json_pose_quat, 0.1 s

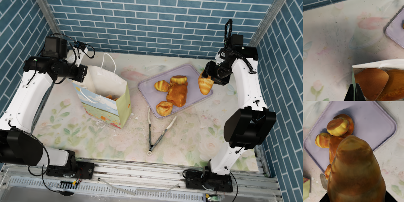R 397 -274 236, 33 24 -91, -16 -94 -31, 57. L 352 270 265, 59 -17 -79, -28 -96 -1, 4. Camera -154 -47 884, 53 2 -85, 8 -100 2
{"right": {"position": [0.397, -0.274, 0.236], "rotation": [0.141, -0.973, 0.104, -0.152], "gripper": 0.057}, "left": {"position": [0.352, 0.270, 0.265], "rotation": [0.043, 0.935, -0.135, 0.324], "gripper": 0.004}}

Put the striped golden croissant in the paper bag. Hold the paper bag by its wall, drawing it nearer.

{"right": {"position": [0.394, -0.268, 0.295], "rotation": [0.166, -0.956, 0.063, -0.234], "gripper": 0.046}, "left": {"position": [0.334, 0.249, 0.263], "rotation": [0.056, 0.932, -0.159, 0.322], "gripper": 0.000}}
